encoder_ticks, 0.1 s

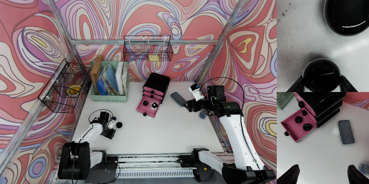R joints 1 63 76 -63 -14 -16, 276 -259 292, 63 26 -73, 38 -93 0, 73. L joints -3 70 29 -42 4 21, 186 282 17, 13 -7 -99, -40 -92 1, 50. Camera -127 67 881, 64 -1 -77, -1 -100 0
2060,2759,2912,1332,1886,1861,73,2018,2841,2380,1574,2089,2283,50

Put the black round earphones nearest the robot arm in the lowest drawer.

2060,2759,2912,1332,1886,1861,73,2007,2836,2378,1589,2087,2272,34
